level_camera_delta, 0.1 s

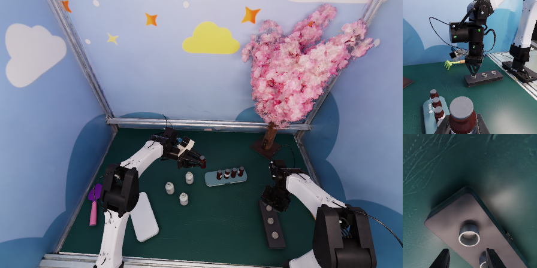R 298 799 319, 0 100 -1, 82 -1 -57, 37. L -1 655 452, 95 7 -29, -29 -4 -96, 25. Camera 860, 0 73 68, 100 0 0

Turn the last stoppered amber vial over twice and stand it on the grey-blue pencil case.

R502514501500500500501 L500499500448496516476
